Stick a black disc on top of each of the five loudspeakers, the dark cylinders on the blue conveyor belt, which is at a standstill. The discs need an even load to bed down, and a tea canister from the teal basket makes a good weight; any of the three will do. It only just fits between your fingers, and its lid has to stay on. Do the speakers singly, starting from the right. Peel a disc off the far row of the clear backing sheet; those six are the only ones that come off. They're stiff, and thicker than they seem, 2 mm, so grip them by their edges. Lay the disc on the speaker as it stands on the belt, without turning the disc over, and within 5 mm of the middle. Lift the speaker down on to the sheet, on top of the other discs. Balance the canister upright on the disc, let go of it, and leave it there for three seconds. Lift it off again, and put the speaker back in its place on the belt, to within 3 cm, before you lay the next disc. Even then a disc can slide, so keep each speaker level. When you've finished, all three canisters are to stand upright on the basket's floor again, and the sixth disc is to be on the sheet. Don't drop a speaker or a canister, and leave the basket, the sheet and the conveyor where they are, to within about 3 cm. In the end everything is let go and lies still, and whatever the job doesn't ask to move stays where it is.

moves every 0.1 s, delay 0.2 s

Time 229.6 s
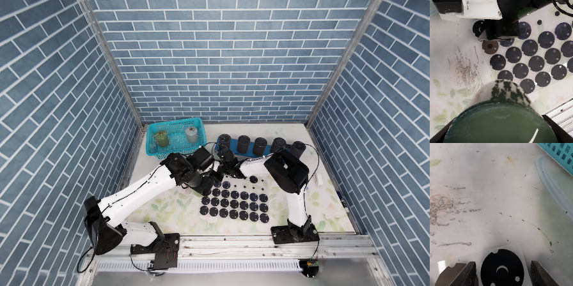C551 R489718366433570525535500594054 L483675328516595527585500448077

R500505500
R500506499
R501506499
R501505499
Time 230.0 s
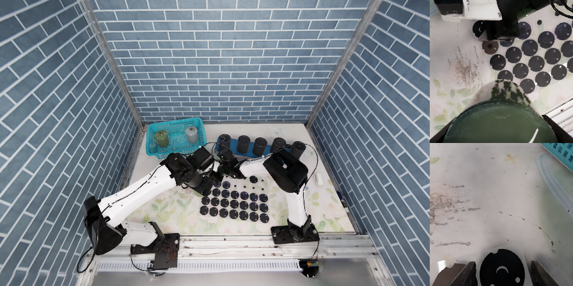C551 R489719366433570525535500594054 L483675328516595527585500448077

R501504499
hold
hold
hold
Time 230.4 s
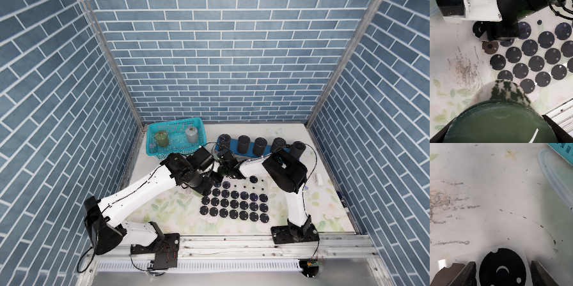C551 R489720366433570525535500594054 L483675328516595527585500448077

hold
R500500500500500500483
R500500500500500500483
R500500500500500500491
R500500500500500500494
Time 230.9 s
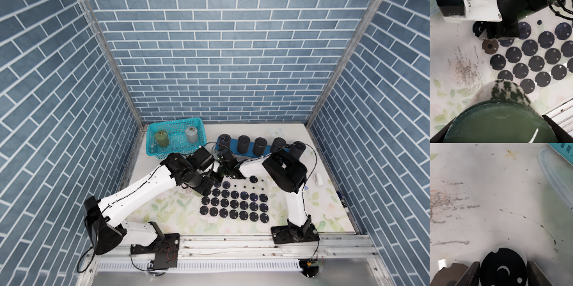C551 R489720366433570525535500594043 L483675328516595527585500448077

R500500500500500500494
R500501500500500500494
R499490501501500502504
R497479503503500504500
R498464505504500505500
R498449507505500505500
R500439508504500504500
R501435511502500503500
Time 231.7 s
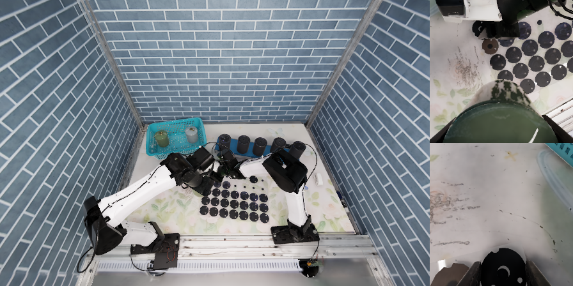C551 R489717366433569525535500594043 L483675328516595527585500448077

R502437511
R506443509499500500500
R511447508
R512448508498499498500
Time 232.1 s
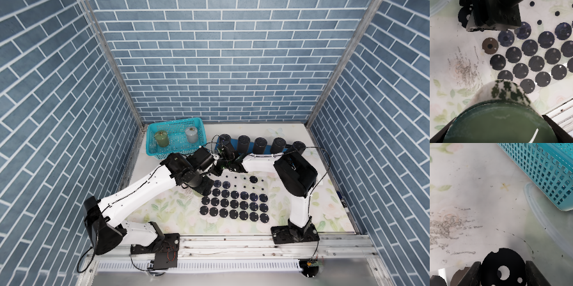C551 R488701369431567528536499593043 L483675328516595527585500448077

R516448513498498498500
R519448517499498499500
R523456523
R526464527499497499500
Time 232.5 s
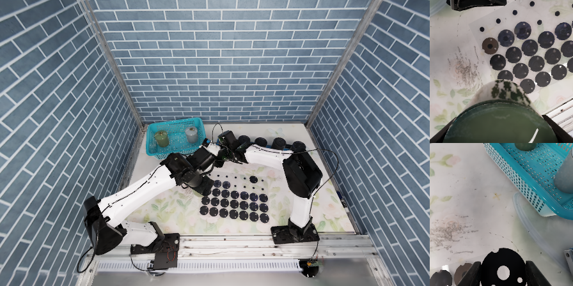C551 R491689375433569527538500593043 L483675328516595527585500448077

R524472526499497499500
R523483528498496499500
R523496528497496498500
R523502529497495498500
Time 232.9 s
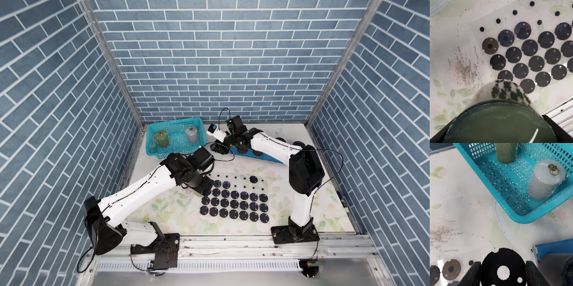C551 R498679387433568530540499592043 L483675328516595527585500448077

R517499518498495499500
R516496519499495501500
R516493522500495501500
R516493528500496502500
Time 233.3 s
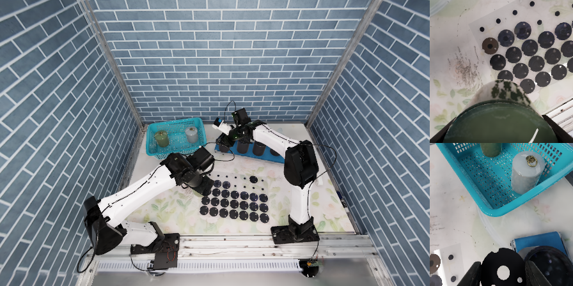C551 R505682396435571528540501592043 L483675328516595527585500448077

R515495522500497501500
R513502513499497501500
R508506506499496501500
R505506506500496501500
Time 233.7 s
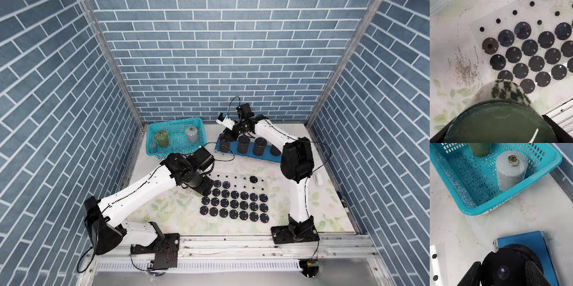C551 R510683406435571528541501591043 L483675328516595527585500448077

R504505506500496502500
R504502507501496502500
R504496507502497503500
R502495506503497503500
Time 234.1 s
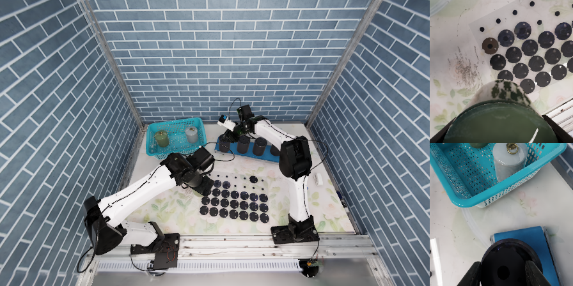C551 R511689406435572525539503592043 L483675328516595527585500448077

R500495504503497503500
R499498503503497503500
R500502502502497502500
R501503501501498502500
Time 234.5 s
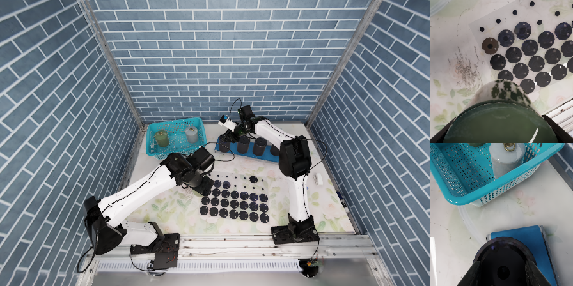C551 R511689408435571526539502592043 L483675328516595527585500448077

R501502500
hold
R501498500
R501497500
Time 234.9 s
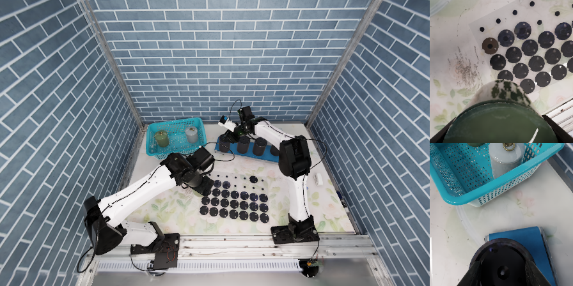C551 R511690408434571526538501592043 L483675328516595527585500448077

R501497499
R502498499
R502498500
hold
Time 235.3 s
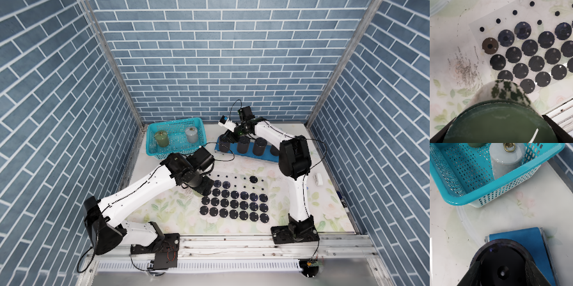C551 R511690408433570526538502593043 L483675328516595527585500448077

hold
hold
hold
R499499499
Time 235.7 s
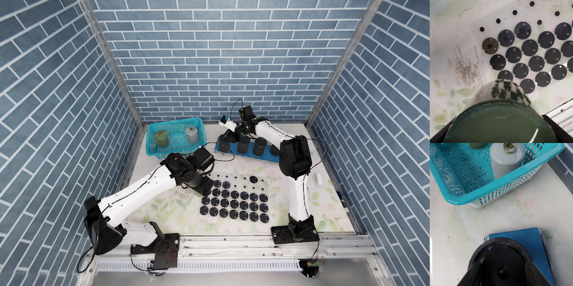C551 R512690408433569526537501593043 L483675328516595527585500448077

R499499498
R499499498
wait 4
R501499499499500500540
R501499499499500500540
R501499500500500500524
hold
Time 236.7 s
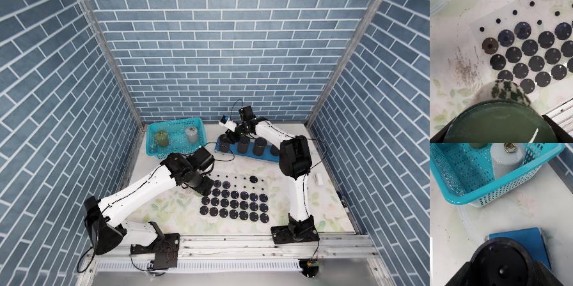C551 R512690408433570525537502593082 L483675328516595527585500448077

R500498500
R500498501
R499498500
R499501500499500498500
R499504500499500495500
R500507501498500493500
R499511503498500491500
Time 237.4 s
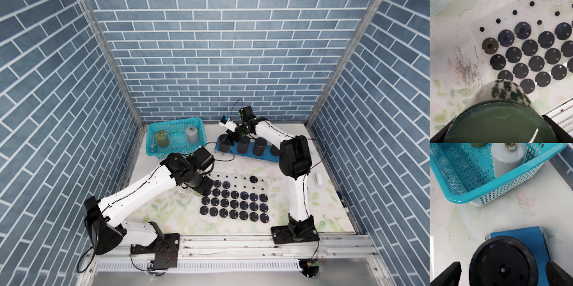C551 R512690407433570524537503593083 L483675328516595527585500448077

R499514502498500492500
R499518499497500491500
R500519499496500490500
R499515501498500491500
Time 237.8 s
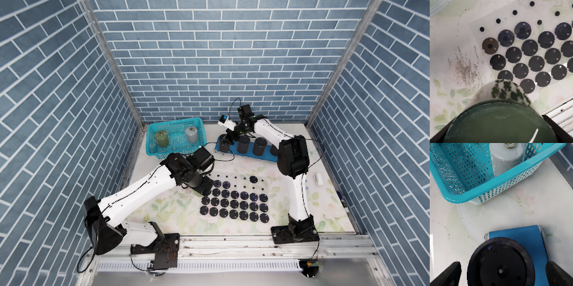C551 R512691408437574523537503593083 L483675328516595527585500448077

R500513501498500492500
R501514499498500492500
R501511500499500494500
R500510501499500495500
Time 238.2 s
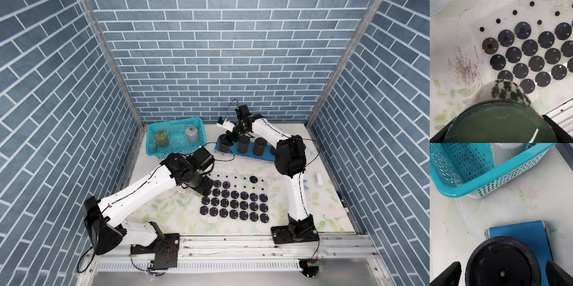C551 R512693408441578521537503593083 L483675328516595527585500448077

R499509501500500496500
R499508502500500496500
R499507501500500497500
R499507501
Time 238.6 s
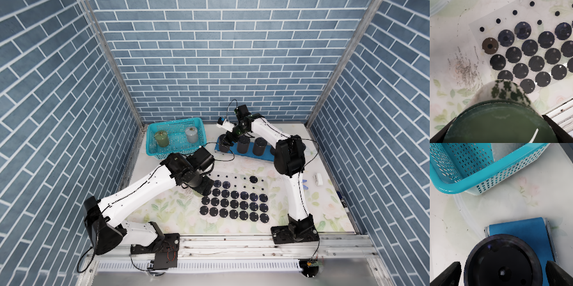C551 R512694408443579521537503593083 L483675328516595527585500448077

R499506501
R499504501
hold
hold
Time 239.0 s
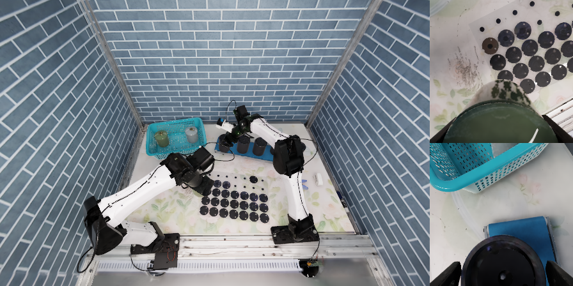C551 R512696408444581520537502593083 L483675328516595527585500448077

hold
hold
R500499500500500500474
R500499500500500500474
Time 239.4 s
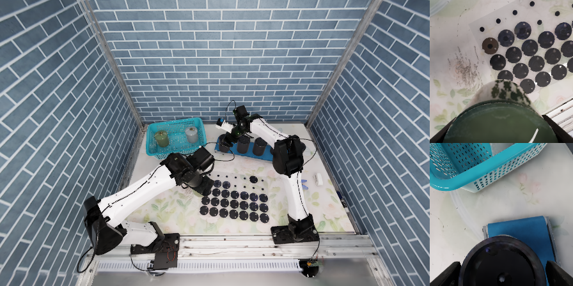C551 R512696408445581520537502593083 L483675328516595527585500448077

R500499500500500500486
R500499501500500500489
R500499501500500500489
R500499501500500500489
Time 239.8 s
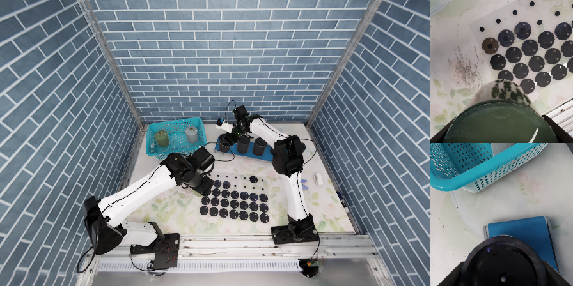C551 R511696408445581520537502593069 L483675328516595527585500448077

R500492500
R501485500
R501470494
R501455489502501502490
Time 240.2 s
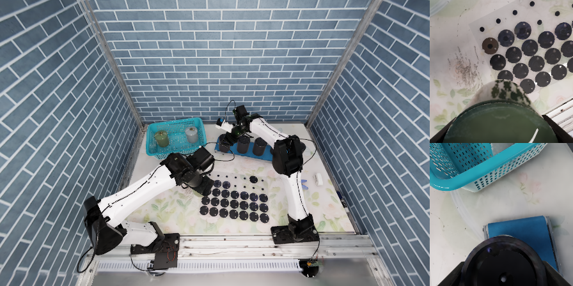C551 R512695408446582519537503593069 L483675328516595527585500448077

R503460476502502502490
R505464463503503503490
R505465460504504504490
R503465463507505505490
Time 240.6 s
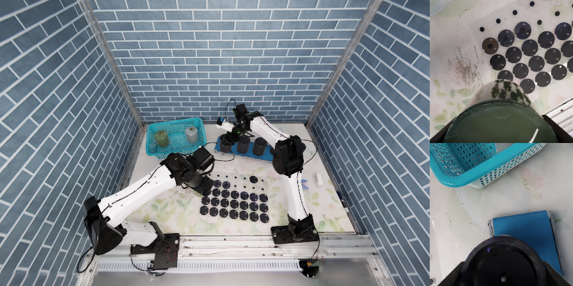C551 R514693401449584516538505592069 L483675328516595527585500448077

R502468469509506506490
R503474467508506506490
R501476478507506506490
R501476479508506506490
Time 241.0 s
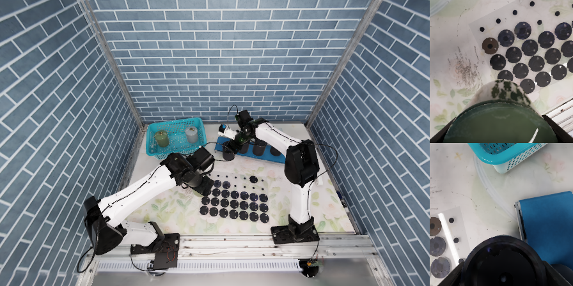C551 R517690386450585517540505591069 L483675328516595527585500448077

R501477476508506506490
R505479466507506506490
R502478475507505506490
R501477477507506507490
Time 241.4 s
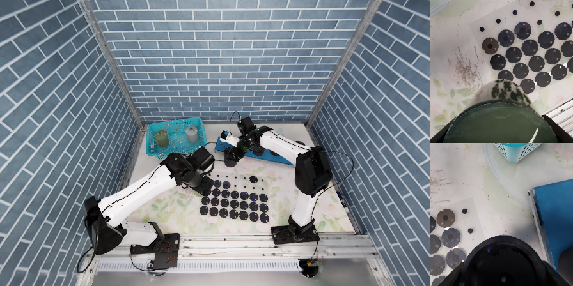C551 R519690375451585519543504590069 L483675328516595527585500448077

R502480476508507506490
R504484467506507506490
R503483475506506506490
R502481477506506506490
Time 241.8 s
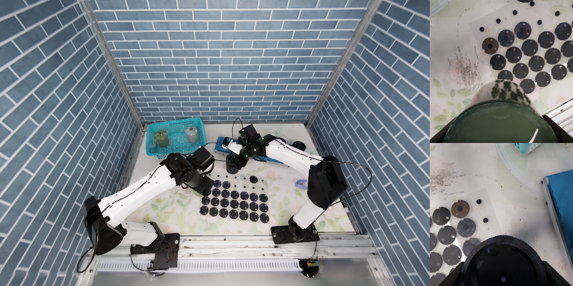C551 R521689363452585522546503589069 L483675328516595527585500448077

R503483476506507506490
R505486467506507505490
R504486475505507506490
R504488477505507506490
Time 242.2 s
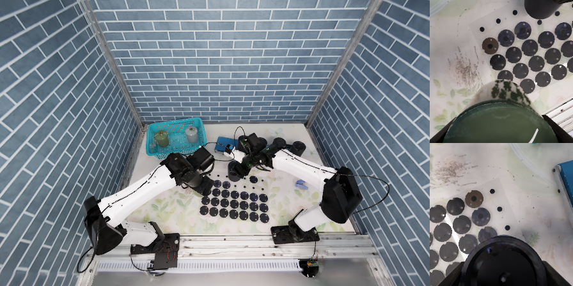C551 R522688352453585524548502588069 L483675328516595527585500448077

R505492476504508505490
R505496472504507505490
R504498475504507505490
R504499483504508505490
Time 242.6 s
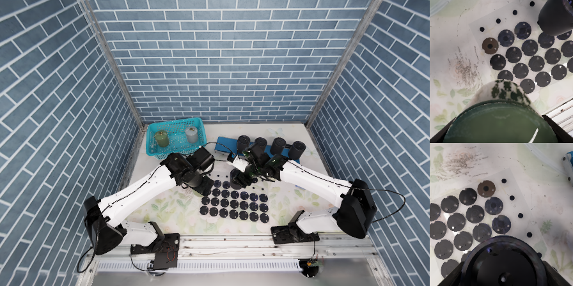C551 R524688342453584527550501586069 L483675328516595527585500448077

R502499492504508505490
R500500498504507506490
R498500502505506507490
R497499502505505507490
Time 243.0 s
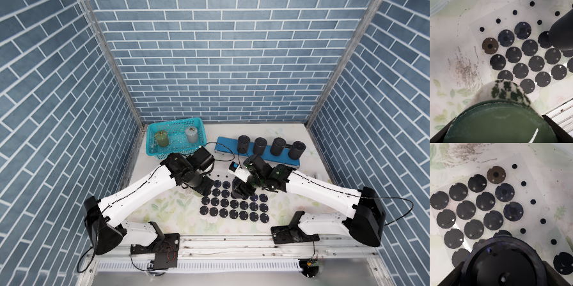C551 R526692335455585527553501585069 L483675328516595527585500448077

R496497502505504507490
R494495504506503508490
R494495506506503508490
R494496506506503508490
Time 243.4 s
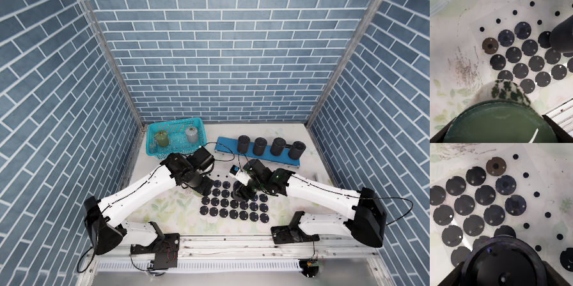C551 R527695333456585528554501584069 L483675328516595527585500448077

R494496506505503508490
R494493506505503508490
R493490507505502507490
R493488507505502507490
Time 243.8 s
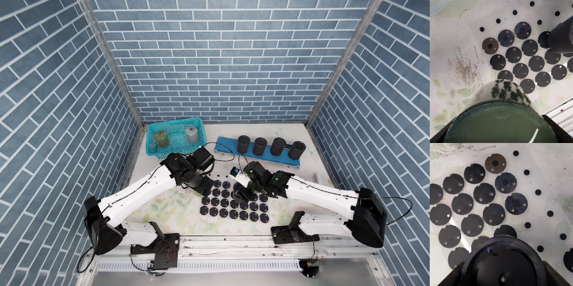C551 R527698333456585528555501584069 L483675328516595527585500448077

R493488507505502507490
R493488507505502507490
R493488506505502507490
R495489505505502506490
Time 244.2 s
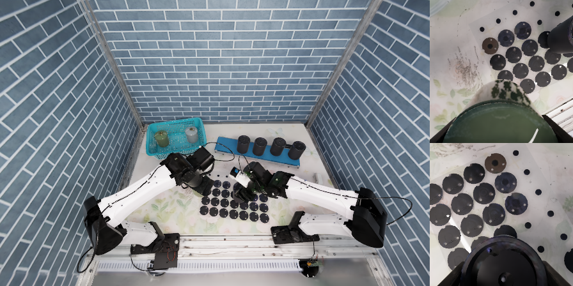C551 R527698333455585529555501583069 L483675328516595527585500448077

R497493504503502505490
R498497502502501502490
hold
hold
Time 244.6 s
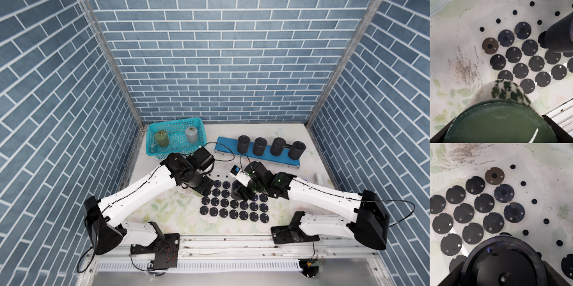C551 R526695334451581533556500583069 L483675328516595527585500448077

hold
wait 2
R500507500
R501511500
R501511500
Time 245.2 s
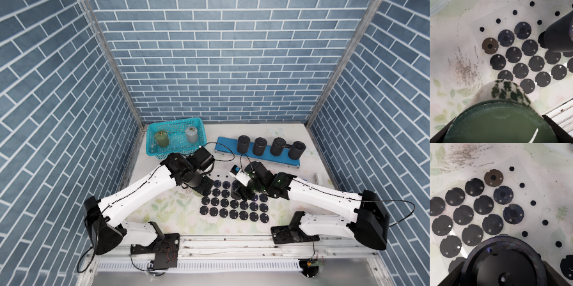C551 R526695335451581534557500582069 L483675328516595527585500448077

R500510500
R498508501
R498509502
R498508502
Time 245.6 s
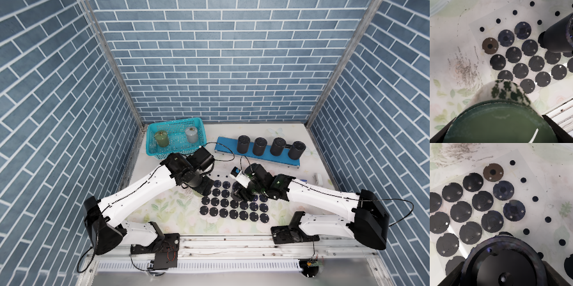C551 R526698334452581533557500582069 L483675328516595527585500448077

R499508501
R498508501
R499507501
R499505501
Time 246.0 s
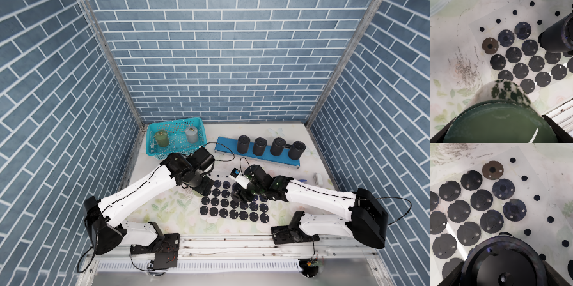C551 R526701334452581533557500582069 L483675328516595527585500448077

R499502501
R499501501
hold
hold
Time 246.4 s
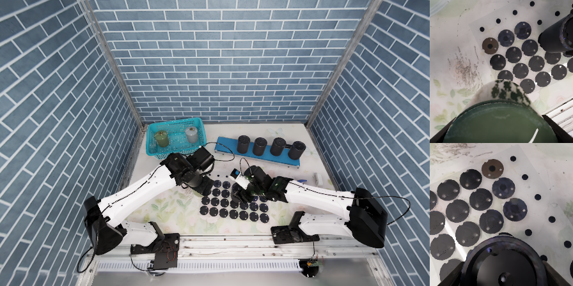C551 R526702334451581534557500582069 L483675328516595527585500448077

hold
hold
hold
R500501500499500500518
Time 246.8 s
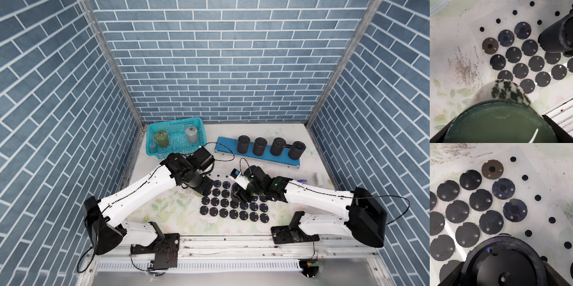C551 R526702334451581534557500582069 L483675328516595527585500448077

R500501500499500500518
R501501500499500500513
R503503498
R503504497
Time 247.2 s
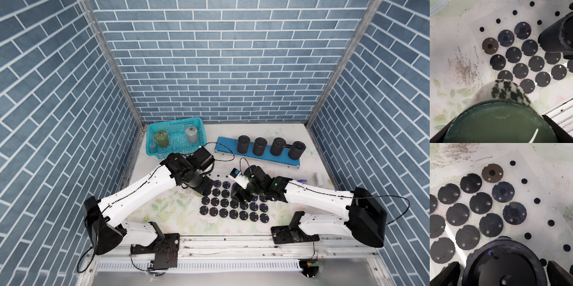C551 R525701335450579535557500582086 L483675328516595527585500448077

R503504497
R503493497
R503482497
R504466498
R504453498
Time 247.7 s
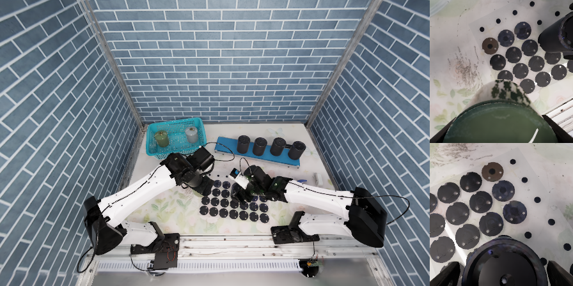C551 R526701334452581533557500582086 L483675328516595527585500448077

R519461493
R535477486
R540493484498499497500
R542502481497498496500
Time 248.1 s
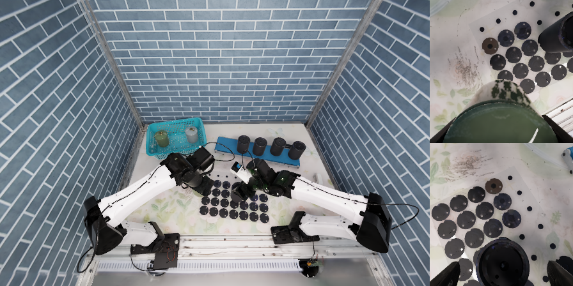C551 R528687335449578536558500582086 L483675328516595527585500448077

R543510478496497495500
R544512477496497495500
R544510476497496496500 L509500501
R543510476497495497500 L519500502
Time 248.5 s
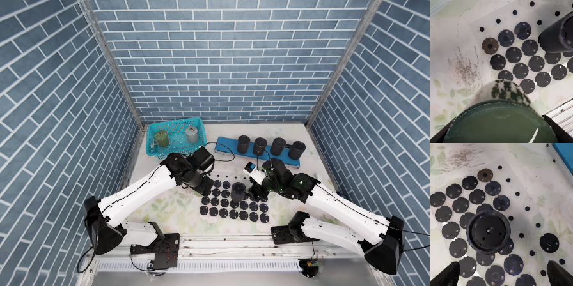C551 R542686332451578538560500580086 L483675328516595527585500448077

R533510478496494497500 L520500502
R527510477496493497500 L530498504
R523510477496492498500 L537496506502499498490
R521508478496492499500 L541495508502498498490
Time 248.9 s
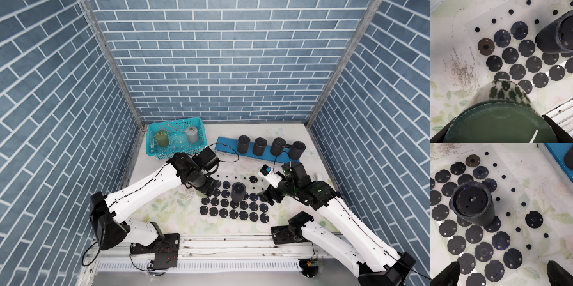C551 R554686329452578540562498579086 L487676328515596525585501447077

R519507479497492500500 L544496508502498498490
R514507478497491500500 L544496509502497498490
R513504479498491501500 L546496508502497498490
R509503480498490501500 L546497508502497498490
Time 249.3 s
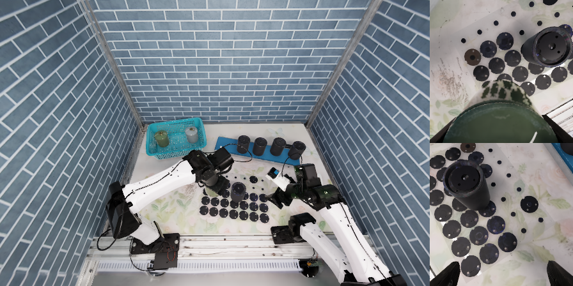C551 R563687326454580539563498577086 L501676330515596524584501446077

R505501481498490502500 L545498507502498499490
R501499483499490502500 L540498506
R498497486499491503500 L528498504
R495496489500493503500 L520503502
